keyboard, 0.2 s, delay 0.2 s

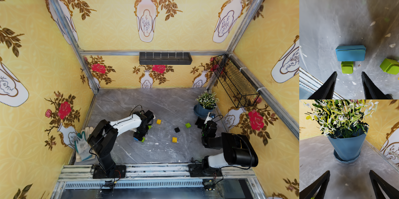R 434 808 471, 30 36 89, 94 6 -34, 92. L -55 835 348, -1 100 -3, 46 3 89, 57. Camera 885, 0 77 64, 100 0 0

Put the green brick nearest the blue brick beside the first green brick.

L> f1 s1
